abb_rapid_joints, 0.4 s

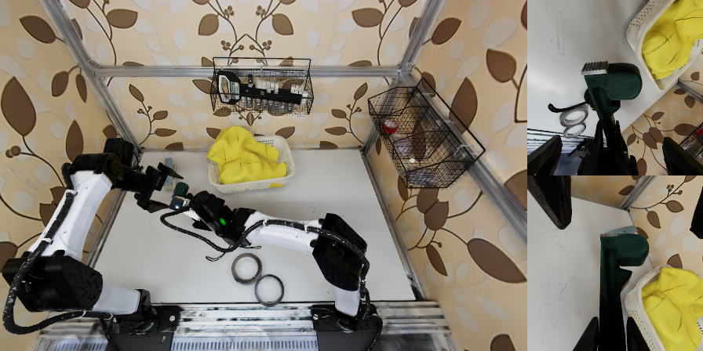R joints 63 107 80 -5 21 -28, 291 149 205, 67 56 -49, 73 -38 57, 24. L joints 2 83 85 -75 32 -58, 308 225 256, 30 -52 -80, 73 -41 54, 91. Camera -125 -55 859, 63 0 -77, -1 -100 0
T_ROB_R: MoveAbsJ [63.1,106.6,80.1,-5.1,20.8,-28.3], vmax, fine, tool0;
T_ROB_R: g_MoveTo 23.8;
T_ROB_L: MoveAbsJ [2.0,83.2,85.1,-74.6,32.1,-58.1], vmax, fine, tool0;
T_ROB_L: g_MoveTo 91.0;

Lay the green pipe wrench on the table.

T_ROB_R: MoveAbsJ [63.2,106.5,79.8,-3.5,20.8,-28.3], vmax, fine, tool0;
T_ROB_R: g_MoveTo 0.0;
T_ROB_L: g_MoveTo 92.0;
